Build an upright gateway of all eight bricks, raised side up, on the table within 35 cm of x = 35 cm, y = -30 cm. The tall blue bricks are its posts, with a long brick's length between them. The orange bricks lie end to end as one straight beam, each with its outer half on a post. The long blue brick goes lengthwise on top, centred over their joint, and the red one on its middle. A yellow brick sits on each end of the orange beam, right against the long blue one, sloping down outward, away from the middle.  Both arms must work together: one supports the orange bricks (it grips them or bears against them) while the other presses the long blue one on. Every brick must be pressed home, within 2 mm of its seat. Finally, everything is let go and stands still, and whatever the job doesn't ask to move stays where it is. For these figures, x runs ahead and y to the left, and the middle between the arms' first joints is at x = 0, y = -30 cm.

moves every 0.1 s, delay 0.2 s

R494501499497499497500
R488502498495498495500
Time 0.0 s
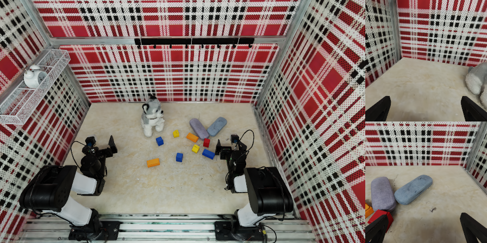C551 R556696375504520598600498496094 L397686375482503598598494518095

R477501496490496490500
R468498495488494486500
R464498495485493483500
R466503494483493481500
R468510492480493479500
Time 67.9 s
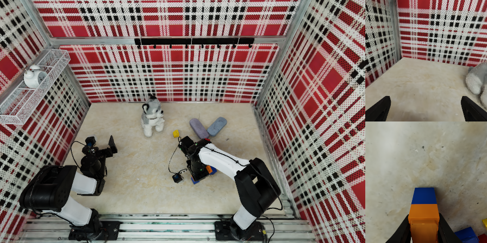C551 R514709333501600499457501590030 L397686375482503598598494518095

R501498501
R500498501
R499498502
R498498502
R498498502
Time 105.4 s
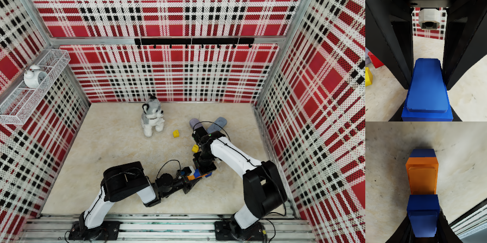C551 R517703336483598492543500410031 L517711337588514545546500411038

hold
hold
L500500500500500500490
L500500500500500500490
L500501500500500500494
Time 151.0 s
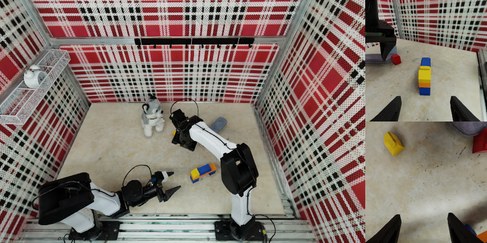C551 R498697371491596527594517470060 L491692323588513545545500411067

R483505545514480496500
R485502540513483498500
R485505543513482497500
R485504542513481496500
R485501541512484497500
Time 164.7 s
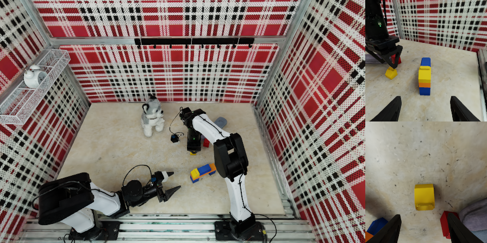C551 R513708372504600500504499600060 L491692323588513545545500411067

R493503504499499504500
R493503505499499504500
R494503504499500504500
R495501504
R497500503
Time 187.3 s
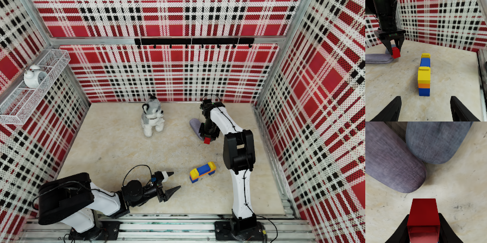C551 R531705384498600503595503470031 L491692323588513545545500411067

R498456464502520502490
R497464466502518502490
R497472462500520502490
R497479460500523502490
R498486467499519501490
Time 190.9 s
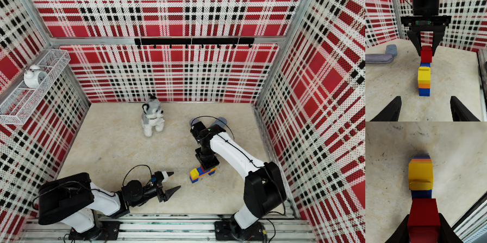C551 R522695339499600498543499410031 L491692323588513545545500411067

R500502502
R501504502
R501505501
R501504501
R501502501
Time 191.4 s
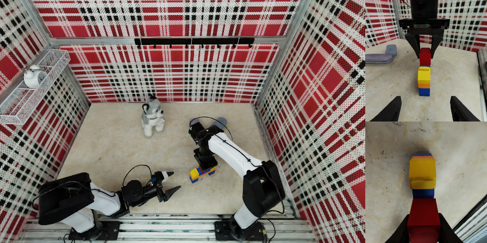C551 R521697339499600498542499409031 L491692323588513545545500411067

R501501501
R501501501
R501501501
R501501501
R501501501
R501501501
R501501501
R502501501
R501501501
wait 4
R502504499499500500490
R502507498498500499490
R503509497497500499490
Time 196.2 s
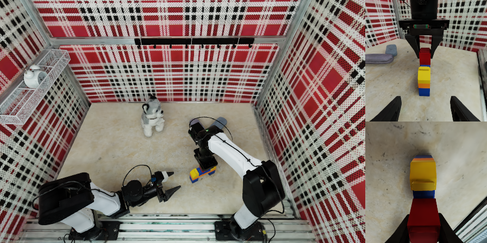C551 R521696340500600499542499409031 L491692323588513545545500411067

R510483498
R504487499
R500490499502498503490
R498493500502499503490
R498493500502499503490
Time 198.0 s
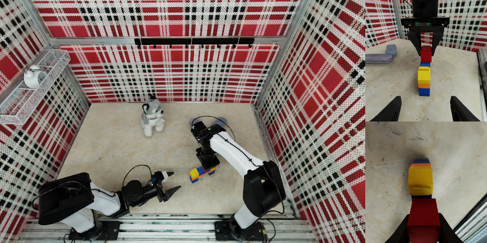C551 R524696340501600498541498409031 L491692323588513545545500411067

R499498501
R499498501
hold
hold
hold
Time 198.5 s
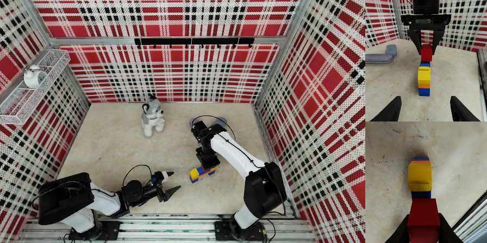C551 R523694339499600498541499409031 L491692323588513545545500411067

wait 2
R498502501
R495504500500499500490
R493505500
R494506501
R496507502
R498508503
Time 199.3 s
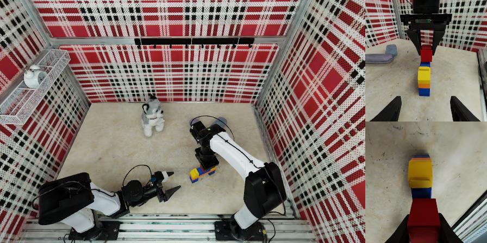C551 R522694339499600498542499409031 L491692323588513545545500411067

R499510502
R499512502
R500512501
R501512500
R501512499
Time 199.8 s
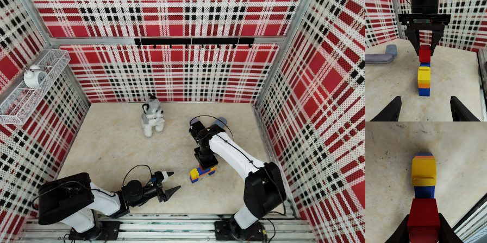C551 R521694340498600500542501409031 L491692323588513545545500411067

R502512498
R502512498
R501510498
R501507500
R500504500
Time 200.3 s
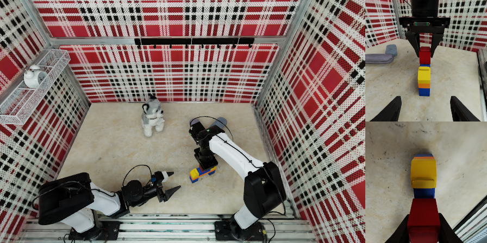C551 R521696340499600499542500409031 L491692323588513545545500411067

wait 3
R501504499
R501506498498499499490
R502509497
R502510497497500498490
R503512495496500498490
R503513494495500497490
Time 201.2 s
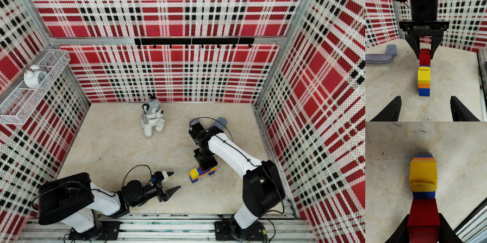C551 R521697340499600499542499409031 L491692323588513545545500411067

R503511494496499497490
R504511494496500497490
R504510494496500497490
R504510494496500497490
R504510494496500497490
R504510494496500497490
R504510494496500497490
R503510494496499497490
R502504497498500499490
R500498500500500500490
R500498500500500500540
R500498500500500500540
R500498500500500500534
R500498500
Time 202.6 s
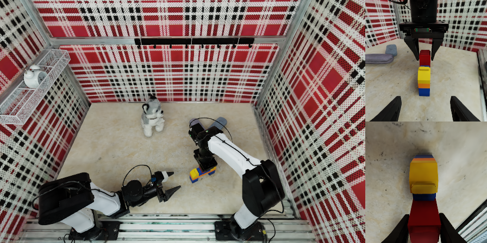C551 R521698340499600499542499409053 L491692323588513545545500411067

R500498500
R500498500
R500498500
R500498500
hold
R500489500502500501500
R500481501503500502500
R500463501506500503509
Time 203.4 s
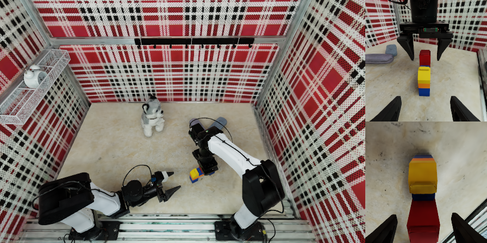C551 R521698340500600498542499409070 L491692323588513545545500411067

R500447500509500505509
R505437491511500506505
R511436481511500506500
R517458471507500504500
R518478469503500502500
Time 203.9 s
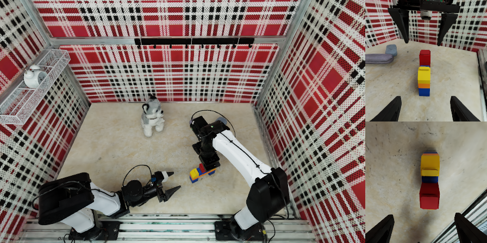C551 R521683340494600507542509410079 L491692323588513545545500411067

R516494472
R514502477
R510503482500500500500
R507501488
R504503492
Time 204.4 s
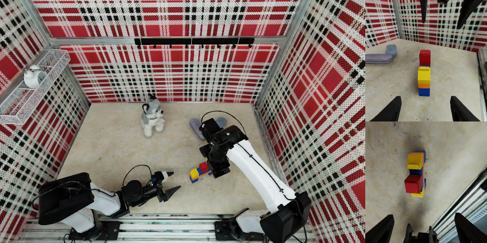C551 R526675331492599511541514410079 L491692323588513545545500411067

R503506495500500500500
R502510496
R501510498
R500509499
R500506500502500501500
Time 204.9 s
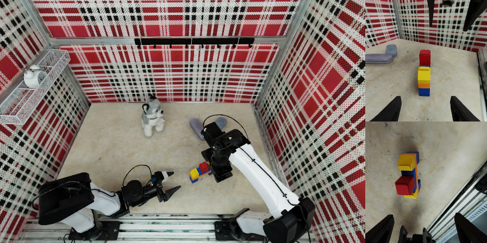C551 R528677327493599509541511410079 L491692323588513545545500411067

R499503501
R499501502503500502500
R499500502503500502500
hold
hold
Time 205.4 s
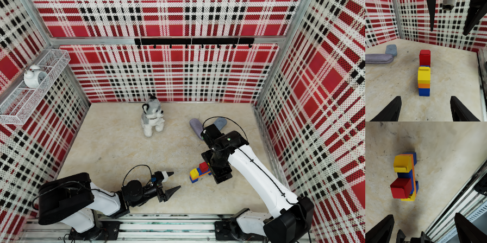C551 R528679327494599508542510410079 L491692323588513545545500411067

hold
hold
hold
hold
hold
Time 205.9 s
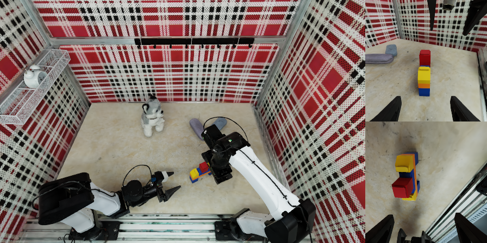C551 R528679327493599511541513410079 L491692323588513545545500411067

hold
hold
hold
hold
hold
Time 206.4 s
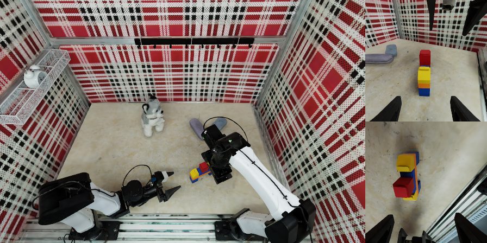C551 R528679327492599511541513410079 L491692323588513545545500411067

hold
hold
hold
hold
hold
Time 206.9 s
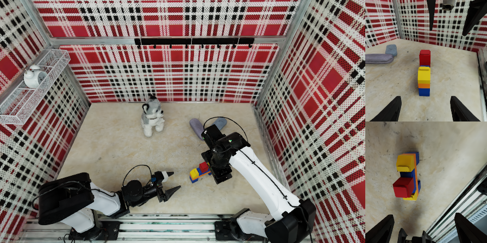C551 R528679327492599511541513410079 L491692323588513545545500411067

hold
hold
hold
hold
hold
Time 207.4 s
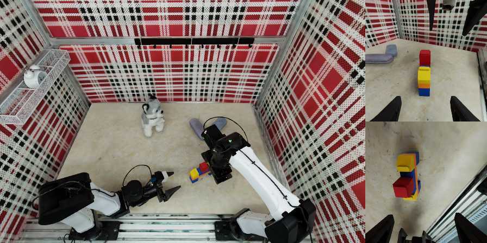C551 R528679327492599511541513410079 L491692323588513545545500411067

done
